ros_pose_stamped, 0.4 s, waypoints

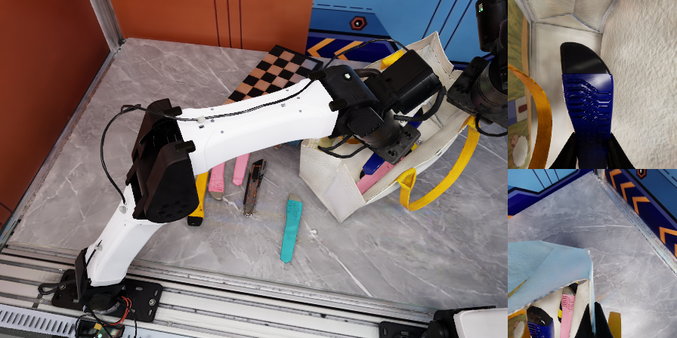R 332 -299 281, 54 -30 -78, -55 -83 -6, 4. L 311 -186 191, 43 -48 -76, -68 -73 7, 29. Camera -120 3 687, 55 9 -83, 16 -99 0
right_pose: {position: {x: 0.3316, y: -0.2989, z: 0.2815}, orientation: {x: 0.902, y: -0.280, z: 0.322, w: 0.068}}
right_gripper: {position: 0.0038}
left_pose: {position: {x: 0.3115, y: -0.1861, z: 0.1915}, orientation: {x: 0.876, y: -0.334, z: 0.308, w: 0.159}}
left_gripper: {position: 0.0286}

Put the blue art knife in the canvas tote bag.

right_pose: {position: {x: 0.3307, y: -0.2992, z: 0.2812}, orientation: {x: 0.901, y: -0.285, z: 0.319, w: 0.067}}
right_gripper: {position: 0.0000}
left_pose: {position: {x: 0.3365, y: -0.2169, z: 0.1629}, orientation: {x: 0.865, y: -0.321, z: 0.349, w: 0.166}}
left_gripper: {position: 0.0000}
